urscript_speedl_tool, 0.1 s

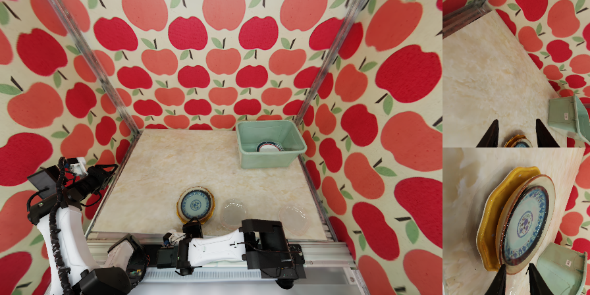R -114 718 165, -7 63 77, -13 -77 62, 26. L -439 527 315, 14 49 86, 60 -73 32, 40. Camera 793, 0 77 63, 100 0 0

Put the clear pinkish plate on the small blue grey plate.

speedl(in_tool([0.003, 0.001, 0.006, -0.01, 0.01, 0.07]), a=5) # right
rq_move(183) # right
speedl(in_tool([0.000, 0.000, 0.000, 0.00, 0.00, 0.00]), a=5) # left
rq_move(145) # left
